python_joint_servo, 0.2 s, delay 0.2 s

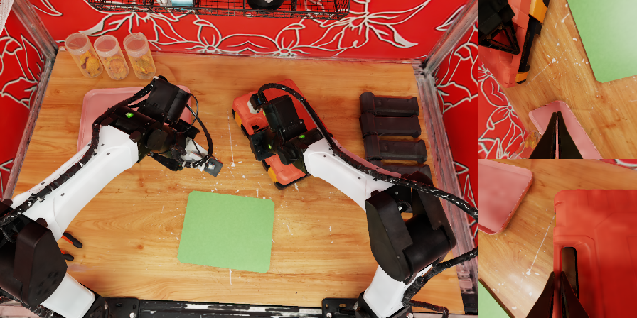R joints 30 108 71 -16 -4 4, 411 -63 69, 49 35 -80, 47 -88 -10, 11. L joints -27 100 80 -48 8 95, 350 95 126, 27 -31 -91, -77 50 -39, 5. Camera -2 -4 852, 41 -1 -91, 0 -100 2
right.servo_j([0.519, 1.883, 1.233, -0.272, -0.069, 0.069])
right.gripper.move(0.011)
left.servo_j([-0.478, 1.739, 1.398, -0.843, 0.139, 1.662])
left.gripper.move(0.005)

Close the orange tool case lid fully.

right.servo_j([0.572, 1.913, 1.177, -0.157, 0.091, 0.029])
right.gripper.move(0.007)
